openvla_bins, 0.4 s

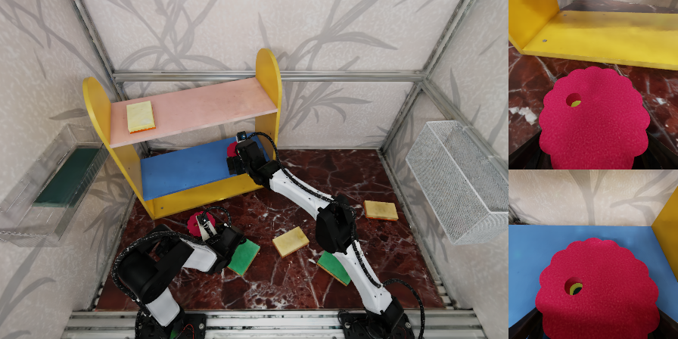R -47 -45 972, -30 -28 91, 93 -28 22, 93. L -183 233 925, -46 -23 86, 86 -37 36, 93. Camera 879, 0 -64 -77

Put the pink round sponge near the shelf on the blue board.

128 128 128 128 128 128 255 128 128 128 127 128 129 255
